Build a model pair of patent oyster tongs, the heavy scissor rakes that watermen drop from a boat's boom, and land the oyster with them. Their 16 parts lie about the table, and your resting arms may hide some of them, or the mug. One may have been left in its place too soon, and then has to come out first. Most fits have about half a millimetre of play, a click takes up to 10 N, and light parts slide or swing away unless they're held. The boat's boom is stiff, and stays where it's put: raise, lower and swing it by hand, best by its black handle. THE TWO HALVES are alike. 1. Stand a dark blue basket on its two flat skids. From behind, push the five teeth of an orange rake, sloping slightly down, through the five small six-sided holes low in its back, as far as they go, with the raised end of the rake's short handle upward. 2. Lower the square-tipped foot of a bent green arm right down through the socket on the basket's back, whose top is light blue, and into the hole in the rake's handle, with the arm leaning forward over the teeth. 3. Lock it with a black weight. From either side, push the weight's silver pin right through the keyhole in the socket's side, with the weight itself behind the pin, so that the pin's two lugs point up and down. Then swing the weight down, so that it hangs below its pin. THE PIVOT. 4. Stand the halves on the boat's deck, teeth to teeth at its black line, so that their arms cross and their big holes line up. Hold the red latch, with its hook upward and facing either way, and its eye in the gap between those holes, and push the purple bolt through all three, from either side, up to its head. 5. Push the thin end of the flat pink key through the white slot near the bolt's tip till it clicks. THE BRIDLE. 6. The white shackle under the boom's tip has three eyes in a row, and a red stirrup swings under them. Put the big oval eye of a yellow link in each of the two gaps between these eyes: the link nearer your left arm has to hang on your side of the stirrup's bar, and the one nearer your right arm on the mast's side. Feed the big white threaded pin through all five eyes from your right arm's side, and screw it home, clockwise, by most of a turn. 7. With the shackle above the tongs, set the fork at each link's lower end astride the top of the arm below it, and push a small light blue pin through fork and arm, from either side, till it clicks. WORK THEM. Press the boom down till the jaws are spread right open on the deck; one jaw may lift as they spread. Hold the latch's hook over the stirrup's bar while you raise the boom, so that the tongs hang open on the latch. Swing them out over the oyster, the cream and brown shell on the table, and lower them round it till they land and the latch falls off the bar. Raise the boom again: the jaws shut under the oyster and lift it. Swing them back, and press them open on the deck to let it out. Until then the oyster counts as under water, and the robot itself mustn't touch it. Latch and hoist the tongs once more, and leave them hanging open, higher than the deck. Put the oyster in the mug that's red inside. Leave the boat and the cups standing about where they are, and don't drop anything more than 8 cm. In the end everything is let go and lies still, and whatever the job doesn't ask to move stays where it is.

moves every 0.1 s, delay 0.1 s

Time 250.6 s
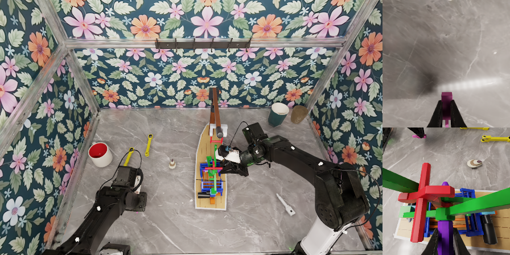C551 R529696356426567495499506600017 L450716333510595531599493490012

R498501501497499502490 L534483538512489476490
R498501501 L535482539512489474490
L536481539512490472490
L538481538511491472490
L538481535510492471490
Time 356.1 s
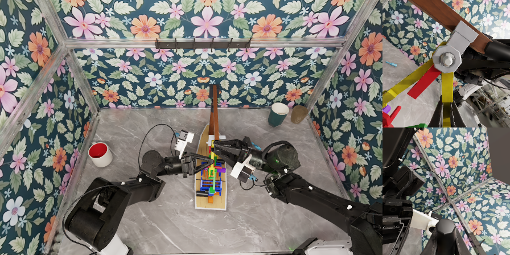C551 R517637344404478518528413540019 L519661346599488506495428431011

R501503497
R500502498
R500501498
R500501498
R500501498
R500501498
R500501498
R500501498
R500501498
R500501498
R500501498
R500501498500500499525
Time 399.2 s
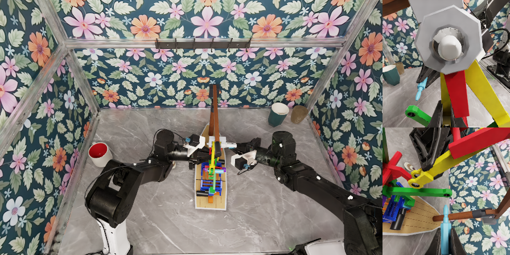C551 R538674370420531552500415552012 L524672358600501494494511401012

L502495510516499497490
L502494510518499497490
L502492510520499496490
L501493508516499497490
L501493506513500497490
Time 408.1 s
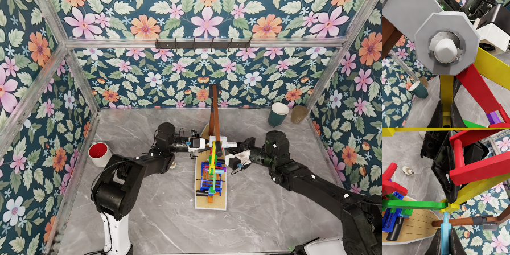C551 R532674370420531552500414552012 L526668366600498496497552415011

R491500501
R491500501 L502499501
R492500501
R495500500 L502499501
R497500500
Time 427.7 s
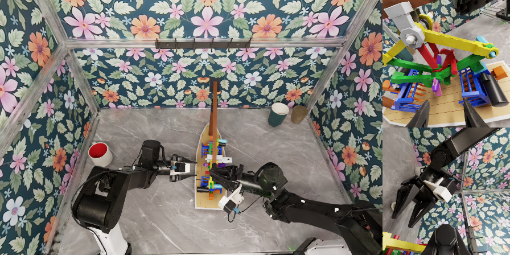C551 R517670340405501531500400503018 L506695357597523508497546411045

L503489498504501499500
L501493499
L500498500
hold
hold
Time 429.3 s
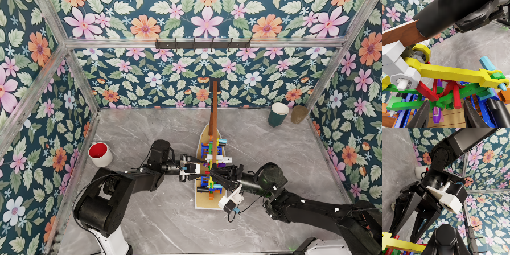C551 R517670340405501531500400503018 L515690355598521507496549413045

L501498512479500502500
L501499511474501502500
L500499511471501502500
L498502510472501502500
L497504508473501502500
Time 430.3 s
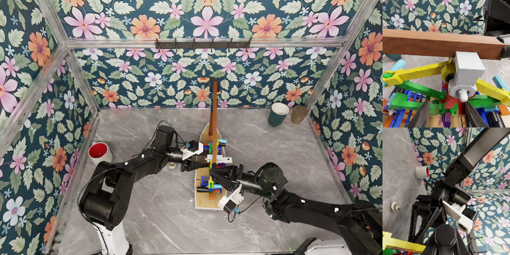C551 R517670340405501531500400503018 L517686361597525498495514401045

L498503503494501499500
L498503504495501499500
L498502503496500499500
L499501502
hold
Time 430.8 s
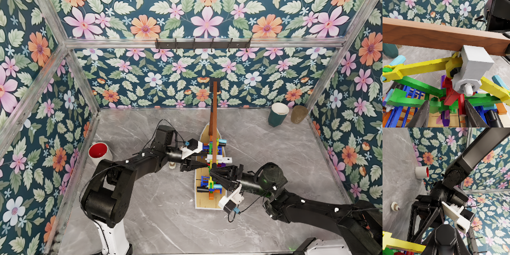C551 R517670340405501531500400503018 L517687362597525497495508400045

hold
hold
R499496500498500500490 L500499500
R499493499 L500498500
R500488499496500500490 L500497500
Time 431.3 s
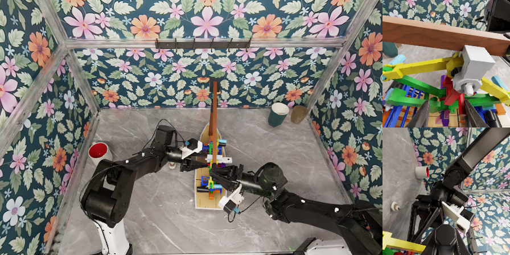C551 R517670340405501532500400503018 L517687362597525497495507400045

R499485499495500501490 L500497500
R498486500496499502490 L500497500
R498487500495499502490 L500496501
R498485499495499502490 L500496501
R497484499496499503490 L500496501
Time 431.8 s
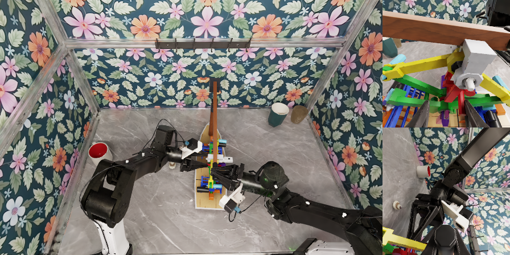C551 R517669340406504533498400506018 L517687362597524496495507400045

R497483499495499503490 L500496500
R497483499495499503490 L500496500
R497481499495499503490 L500496500
R497482499495498503490 L500496501
R497484499496498504490 L499497501
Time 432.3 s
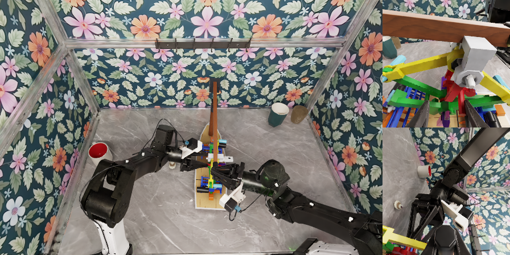C551 R517667340406506533496400508018 L517686361597524495494507400045

R497485499496498504490 L499497502
R496484499496498505490 L500497502
R496484499496498505490 L500497502
R497485499496498505490 L500498503
R497486500497498505490 L500498503
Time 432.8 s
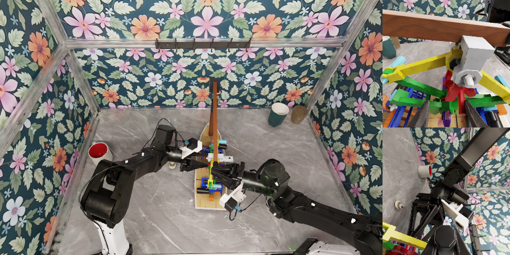C551 R517667340406507533496401509018 L517686361597524495493506400045

R497488500497498505490 L500499503
R497489500498498505490 L500500502
R497489500498498504490 L500500502
R497489500498498504490
R498490500498499504490
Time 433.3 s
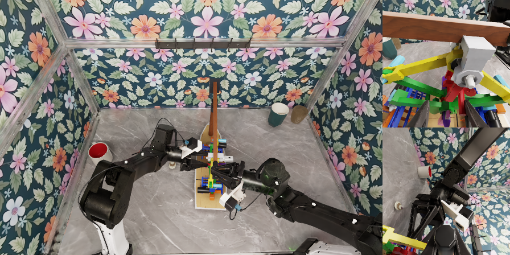C551 R517666340406507533496401511018 L517685361597524496494507400045

R498492500499499504490 L500502501
R499493500499499504490 L500502501
R499493500499499503490 L500502501
R499493500499499503490 L500502501
R499493500499499503490
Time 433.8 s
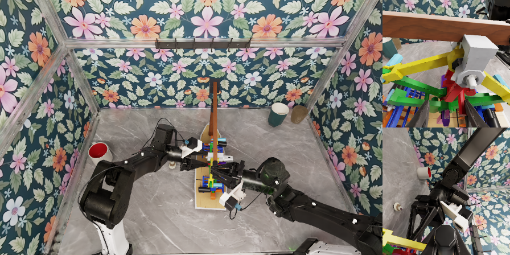C551 R517665340405506532497401511018 L517685361597524496494507400045

R499495500 L500502501
R499496500 L500502500
R500498499 L500502500
L500502500
L500502500
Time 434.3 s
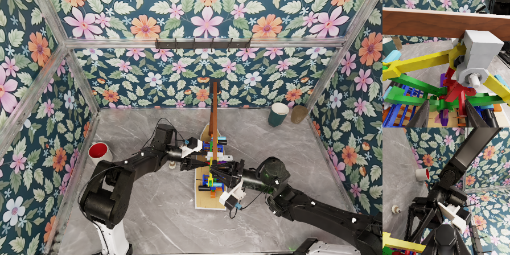C551 R516664340405505531499401513018 L517685362597524496494508401045

L500502500
L490503500
L480503500
R500495500499500501490 L472504500498500501500
R500492499498500501490 L471502498
R500490499497500500490 L476499494498503499500
R501493500 L488495489498505498500
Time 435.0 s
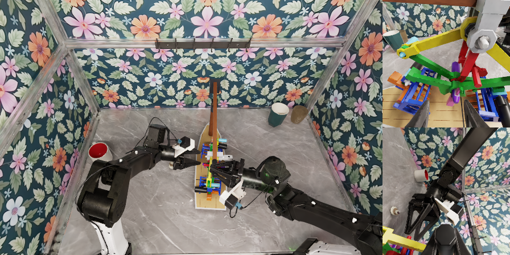C551 R516663340405504531500401514018 L509687365596527501499508400045

R502495500 L493493485498507497500
R502496500499501498490 L494491485497507496500
R501497499 L492490486497506495500
R501497499499501498490 L491490487497506494500
R502497500 L492490486497506494500
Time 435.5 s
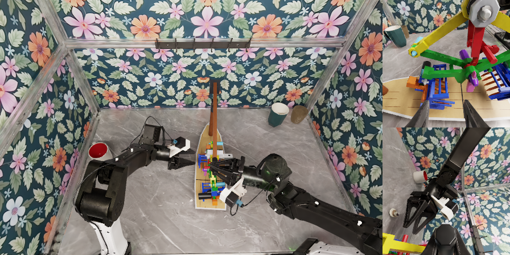C551 R516659340405504530501402517018 L504689366595530502500509400045

R502497500499501498490 L493488485497507493500
R502498500 L496487485497507493500
L499487485496507493500
R502501499 L502487485496507492500
R502502499 L503487486496506492500
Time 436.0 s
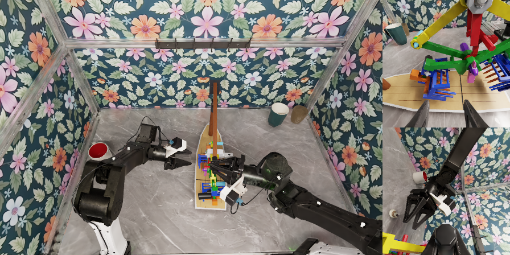C551 R516658340405505530501402519018 L501689365595532502499509400045

R502502499 L503488487496506492500
R502502499 L503488487496506492500
R502503499 L503489488496506493500
R502503499 L502490491497504494500
R501503499 L502492494498503495500
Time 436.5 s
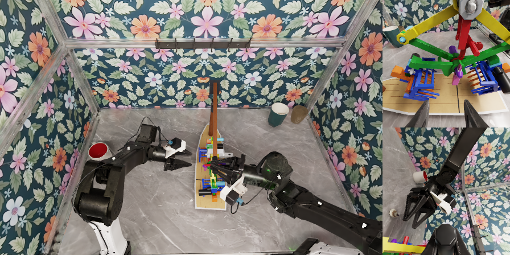C551 R516658340405505531501402520018 L501688363596528498496507400045

R501503499 L501494496499502497500
R500503500 L501497498
R500503500
R500503500
R500503500
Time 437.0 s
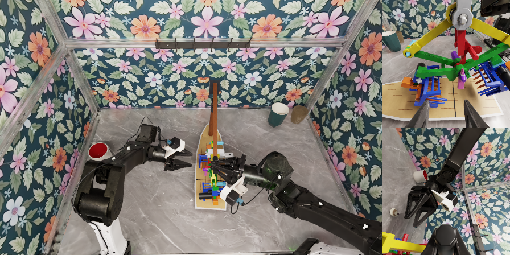C551 R516658340405506531501402520018 L501686362597524496494505400045

R500503500
R500503500
R500503500
R500503499
R500503499
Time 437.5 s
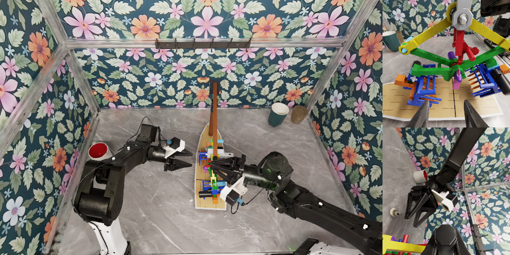C551 R516658340405506531501402520018 L501686362597524496494505400045

R500503500
R500502500
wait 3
L485498500501494502500
L470496500501489504500
L461497499500486505500
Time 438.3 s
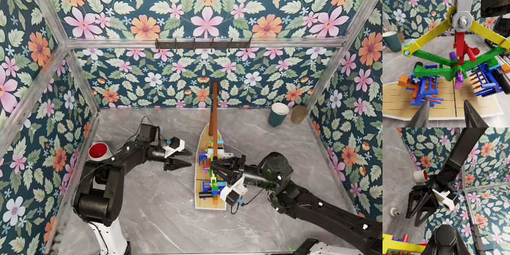C551 R516658340405506531500402519018 L501686362597525496495506400045

L456500497498484507500
L457506493495484507500
L458509491493484508500
L457509489493484507500
L456508488493485507500
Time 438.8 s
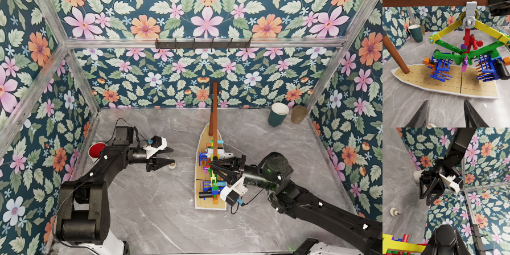C551 R516658340405506531500402519018 L483680363593530519517510402045

L456509486493485507500
R495500500500502500490 L456509484492485507500
R490499501500504500490 L458510481491486507500
R485498502499506500490 L458510479491486507500
R487498502499505500490 L472512482491491505500
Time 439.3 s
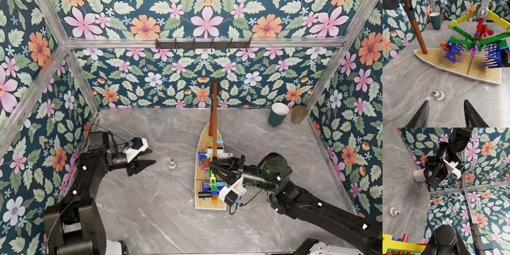C551 R516658340406506533500402519018 L466677361585537537536510407045

R486496503499505501490 L472510481491491504500
R485495504498506501490 L470508480491490504500
R482494504498506501490 L461505478491487505500
R485494503498505501490 L472503482493491504500
R484494504498506501490 L474502481493492503500
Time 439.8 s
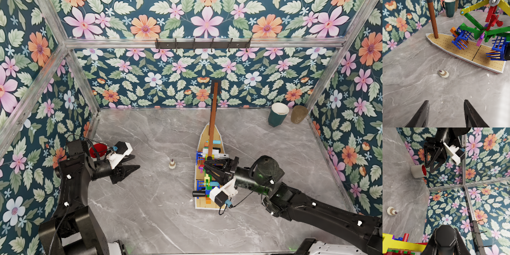C551 R511659341409507540501402518018 L449677355574546550552508415045

R482494505498506501490 L472502479492491503500
R478494506498507502490 L464500476492488503500
R483494505498506502490 L474500480493492503500
R482494506499506502490 L477500478492493502500
R480494507499507502490 L476501475491492501500
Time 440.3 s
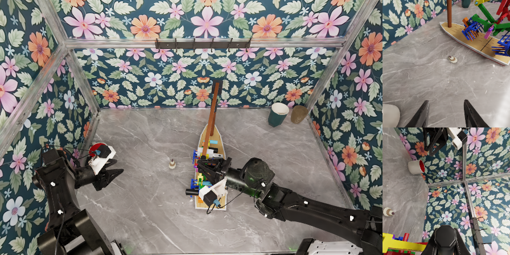C551 R505659342412507547502402518018 L436675349564551558564507423045

R476494507499508502490 L468500471490489501500
R481494507499506502490 L478502477491492500500
R478494509499508502490 L493504484493497498500
R473495511499510502490 L503506490494501497500
R466495514499512502490 L504506493495501497500
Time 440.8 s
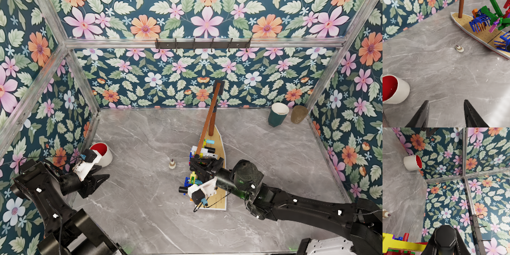C551 R500659344416507553503402518018 L426673343554556562573506431045

R466495516499513502490 L504505495496501497500
R467495517499513502490 L504505496496501497500
R467495518499513502490 L503505497497501497500
R468496519499513502490 L502504498497501498500
R468496520499513502490 L501504499
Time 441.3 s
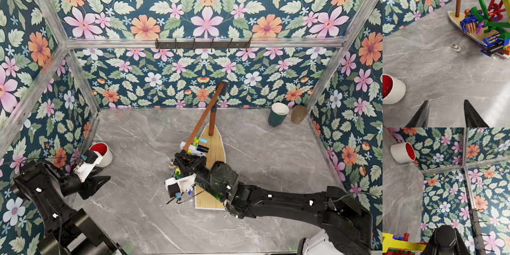C551 R486659350427507568506402517018 L427674341556557560572503430045

R469496521500513501490 L500502500
R470496522500513501490
R471497523500513501490
R472497523500512501490
R476498521500511501490
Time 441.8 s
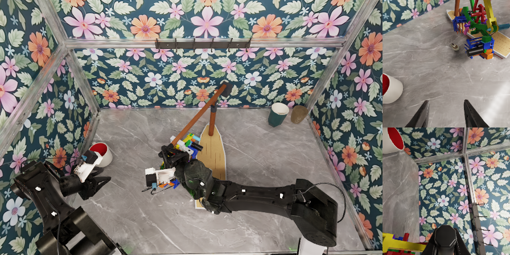C551 R475659358440507580509402516018 L427675341557558559571501430045

R479498518500509501490
R483500515501507500490
R486501513501506500490
R487503512501506500490
R487504513502506499490
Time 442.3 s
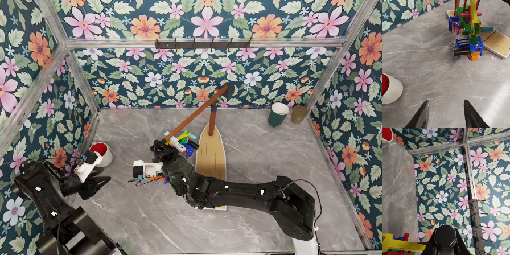C551 R469660364449507586510402514018 L427675341557558559571501430045

R487505513502505499490
R488504511502504499490
R489503510502504499490
R490503509501504499490
R490503509501504500490
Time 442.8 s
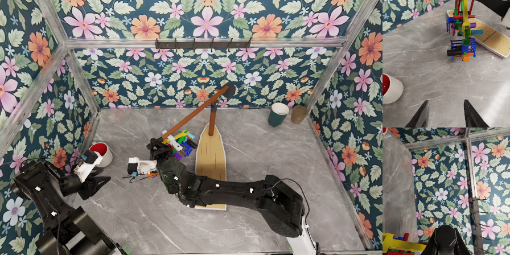C551 R466662367455506589509401512018 L427675341556558559571501430045

R490503509501503500490
R491503507
R493502505
R494501504
R494501503
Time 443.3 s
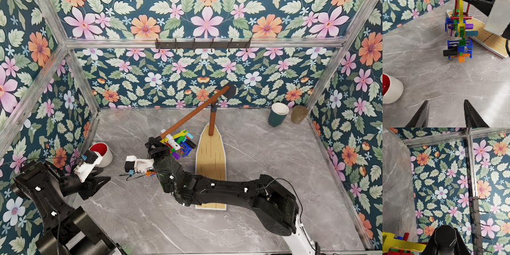C551 R464662369458506590509401511018 L427675341556558559571501430045

R494501503
R494500503
R496500503
R497499501
R497499500
R497499499
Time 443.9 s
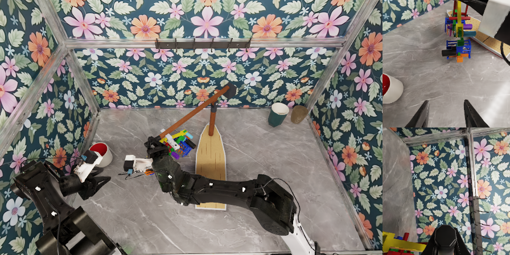C551 R463663370459506591509401510018 L427675341556558559571501430045

R498499499
R498499499
R498499499
R498499499
R498499499
hold
R498499499
hold
R499499498
R501499497
R502499496
R503499495
R503499495
R503499495
R503498495
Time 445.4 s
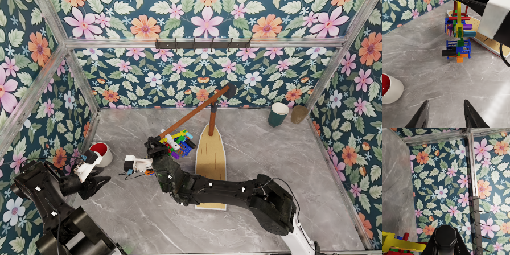C551 R463663370459506591508401510018 L427675341556558559571502430045

R503498495
R503498496
R503498495
R503497496
R502496496
R502495497
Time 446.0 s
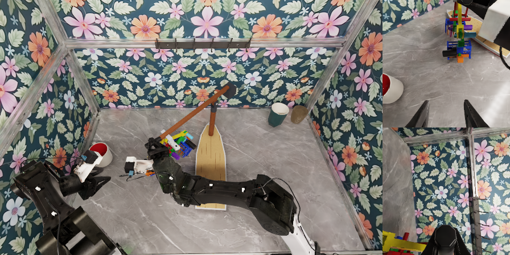C551 R464664370458505591507401509018 L427675341556558559571502430045

R501495498
R501495498
R501496498
R501496498
R501496499
